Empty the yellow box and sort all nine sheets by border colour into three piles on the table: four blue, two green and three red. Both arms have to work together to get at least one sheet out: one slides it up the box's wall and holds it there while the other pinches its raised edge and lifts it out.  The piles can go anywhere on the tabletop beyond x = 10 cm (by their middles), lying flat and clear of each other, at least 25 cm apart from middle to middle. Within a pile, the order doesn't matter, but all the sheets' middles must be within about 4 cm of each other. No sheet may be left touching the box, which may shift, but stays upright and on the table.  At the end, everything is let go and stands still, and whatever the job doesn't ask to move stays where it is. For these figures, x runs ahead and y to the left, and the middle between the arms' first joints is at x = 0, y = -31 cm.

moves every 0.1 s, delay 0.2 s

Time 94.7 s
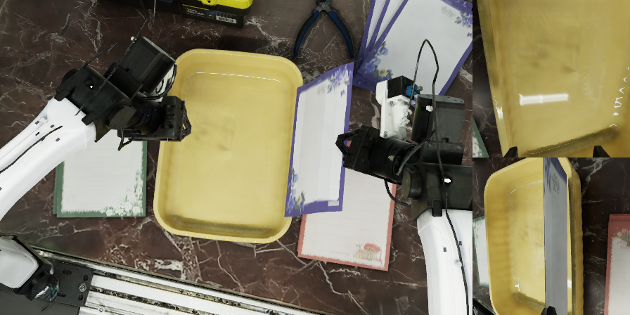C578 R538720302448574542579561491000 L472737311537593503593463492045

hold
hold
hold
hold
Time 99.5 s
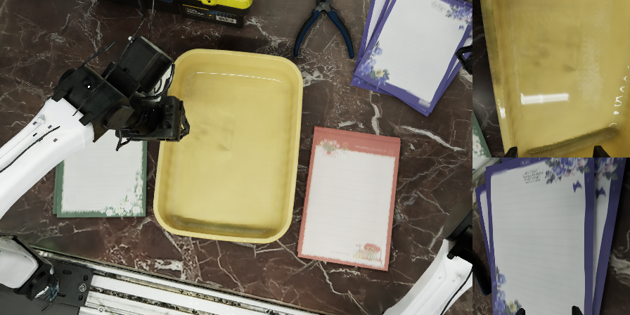C578 R602749350470578554574555462030 L472737311537593503593464492045

R500498498
hold
R501502500
R501502500
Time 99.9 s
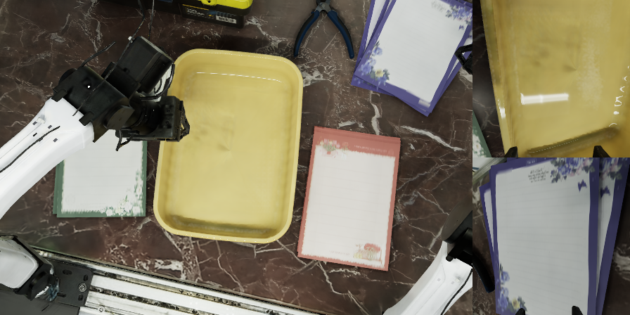C578 R601748349470578555575555463030 L472737311537593503593464492045

R501502500
R501502500
R501502500
R501502500
R500502500
R500502500
R500502500
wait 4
R505505503499501496470
R510508506498502492470
R522516511495504483488
R530523517493506476500
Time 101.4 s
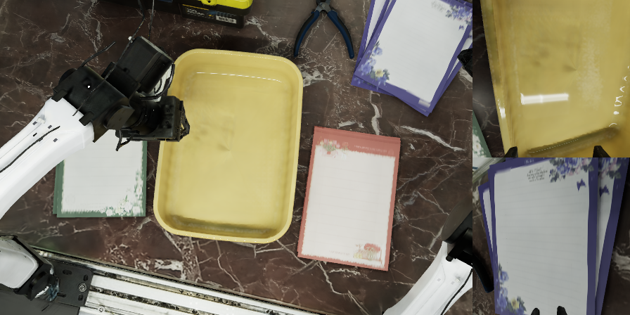C578 R602748349471579554575554462006 L472737311537593503593464492045

R538531522491507470500
R541538522488508467500
R540541518488508469500
R537540513490507472500
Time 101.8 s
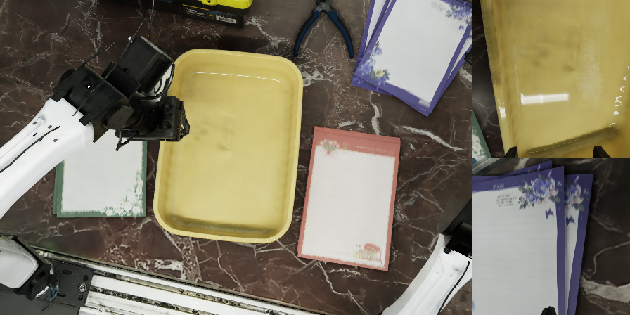C578 R609752354491586551583535456000 L472737311537593503593464492045

R526540506492506481500
R518539504496504487500
R511534505498503492500
R506533504499501495500
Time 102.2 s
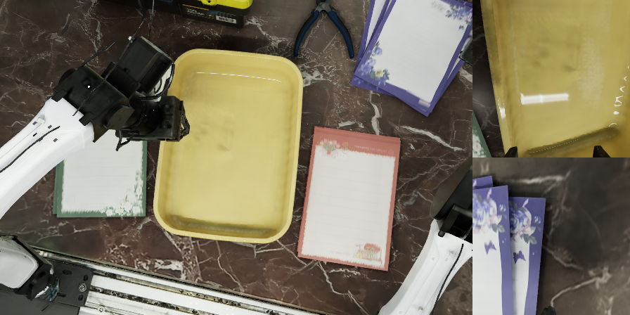C578 R617764357513589543586511451000 L472737311537593503593464492045

R503525505499501497500
R502520503
R498516505
R494515506
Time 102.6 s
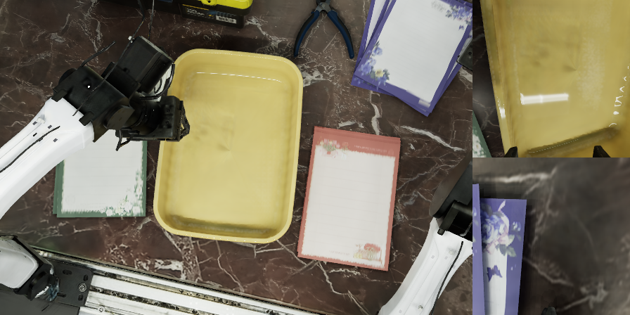C578 R619769358518589543586507450000 L472737311537593503593464492045

R491515508
R489514509
R489513510
R490513509
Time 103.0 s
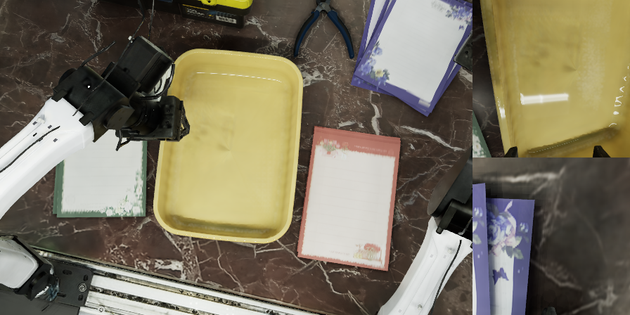C578 R618770359518589543587506450000 L472737311537593503593464492045

R491513508
R491513506498503500500
R494514503498503500500
R496513501498503500500
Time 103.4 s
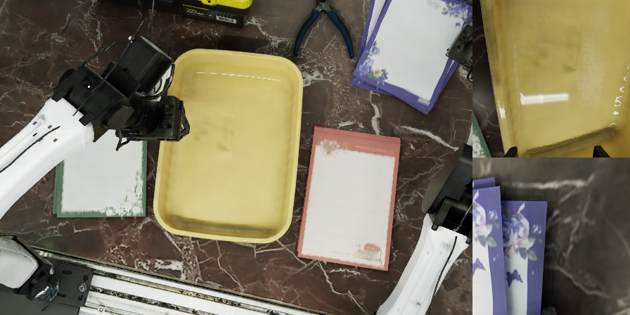C578 R615770362518588544587506452000 L472737311537593503593464492045

R503504497498503500500
R509494493498503500500
R507479483499501505530
R503465474501500509530
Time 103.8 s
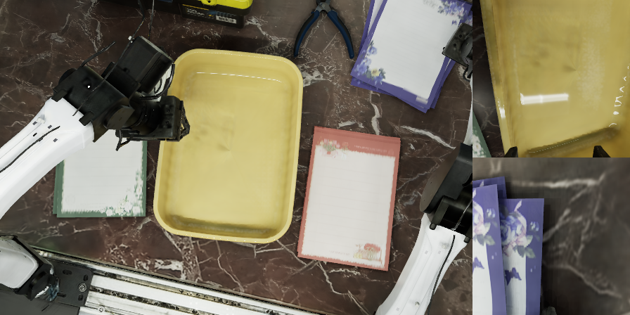C578 R613770363518588544587506452000 L472737311537593503593464492045

R497448460504498516520
R491432455508496520500
R487432462510495520500
R484441472510494518500
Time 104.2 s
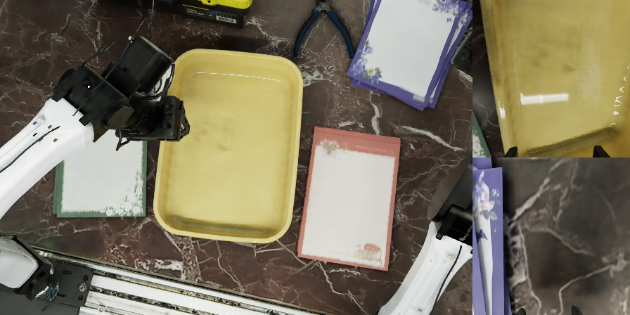C578 R613763353509590542586514451030 L472737311537593503593464492045

R484468484506494513500
R485491491501495510500
R488502495499497507500
R493503496499498505500
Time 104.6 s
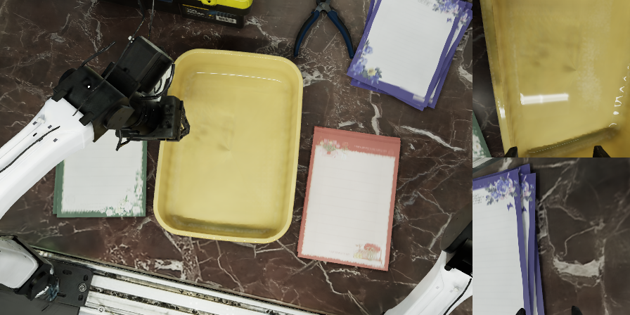C578 R612745345496586551584531456030 L472737311537593503593464492045

R495502498499499503500
R497502498
R498502498
R499501499
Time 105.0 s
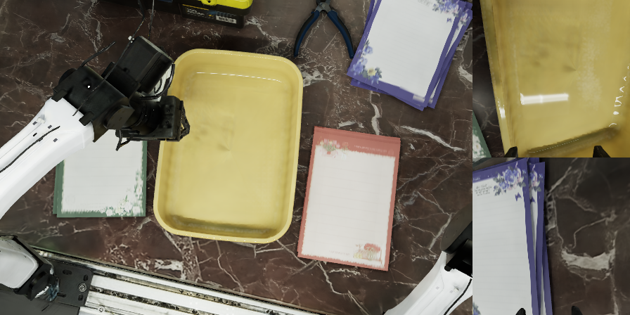C578 R610745344492586551584534457030 L472737311537593503593464492045

hold
hold
hold
hold
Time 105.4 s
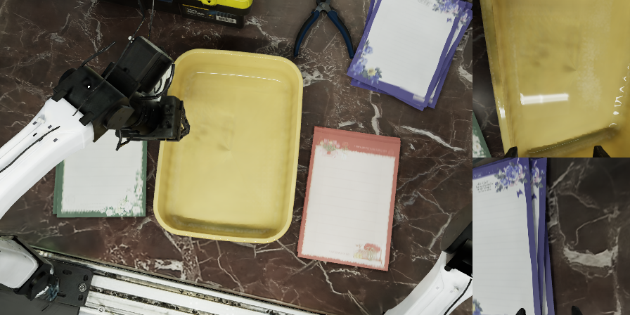C578 R609745344490586550584534457030 L472737311537593503593464492045

hold
hold
hold
hold
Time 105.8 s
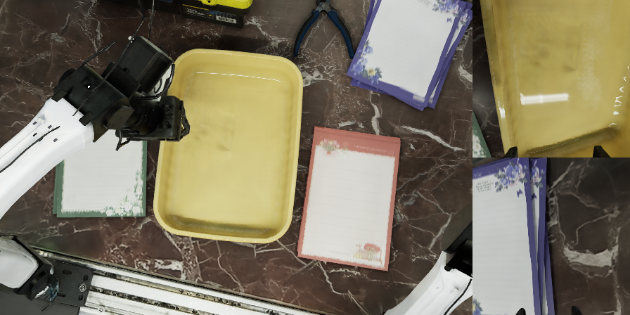C578 R609745344490586550584534457030 L472737311537593503593464492045

hold
hold
hold
hold
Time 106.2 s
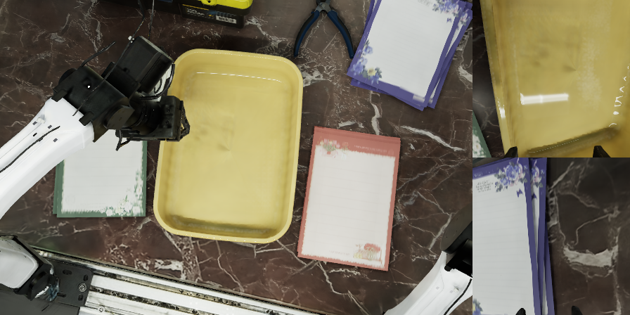C578 R609745344490586550584534457030 L472737311537593503593464492045

hold
hold
hold
hold
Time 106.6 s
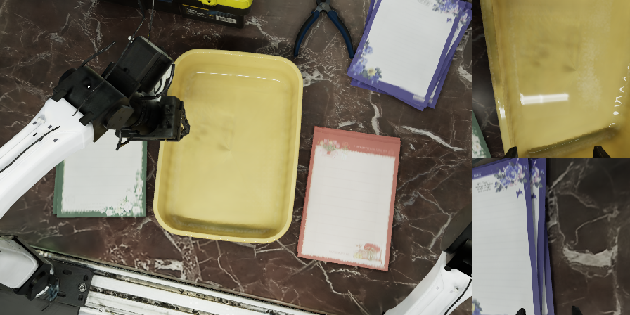C578 R609745344490586550584534457030 L472737311537593503593464492045

done
